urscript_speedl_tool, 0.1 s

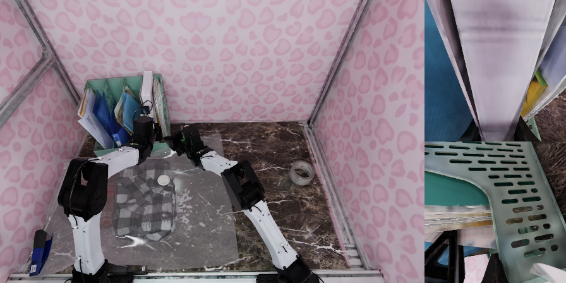R -209 794 683, -80 25 55, 21 97 -15, 0. L -271 743 715, -10 40 91, 99 0 10, 34. Camera 889, 0 77 64, 100 1 0

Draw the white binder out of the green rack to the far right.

speedl(in_tool([0.002, -0.006, 0.000, 0.00, 0.00, 0.00]), a=5) # right
rq_move(255) # right
speedl(in_tool([0.133, 0.004, -0.040, 0.00, 0.27, -0.03]), a=5) # left
rq_move(255) # left
